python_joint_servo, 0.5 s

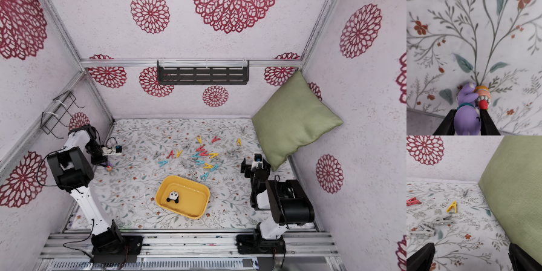R joints 0 92 11 68 8 -3, 360 -326 96, 97 -13 -21, -12 -99 8, 87. L joints 24 127 104 -69 -1 92, 385 479 46, -2 0 -100, -93 -37 2, 27. Camera -127 -61 883, 64 0 -77, -1 -100 0
right.servo_j([0.003, 1.605, 0.186, 1.190, 0.139, -0.045])
right.gripper.move(0.087)
left.servo_j([0.423, 2.224, 1.820, -1.197, -0.013, 1.602])
left.gripper.move(0.027)

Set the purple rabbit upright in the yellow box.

left.servo_j([0.420, 2.205, 1.869, -1.261, -0.009, 1.596])
left.gripper.move(0.022)
